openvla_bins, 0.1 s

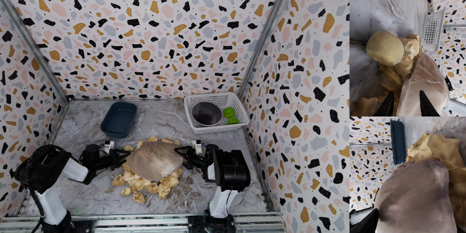R 18 193 944, -88 -21 43, 17 70 69, 74. L -244 201 956, 79 -15 60, 33 -73 -61, 33. Camera 930, 4 -63 -78

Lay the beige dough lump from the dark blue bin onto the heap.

128 128 128 128 128 128 209 128 128 128 128 128 128 94
